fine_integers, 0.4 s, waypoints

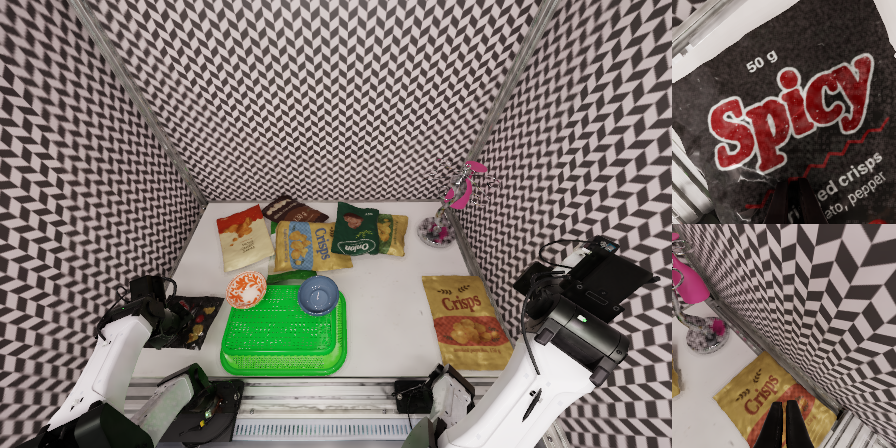R 171 -483 345, 56 -58 -59, -72 -70 0, 1. L 156 408 75, 15 23 -96, 82 -57 -1, 6. Camera -45 -55 793, 64 1 -77, 0 -100 -1
17065,-48289,34523,23216,-9804,11849,139,15602,40844,7473,-26440,-13864,-3620,604

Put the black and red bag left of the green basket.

17079,-48269,34540,23219,-9802,11851,64,14933,41455,3293,-25610,-14512,-3934,226
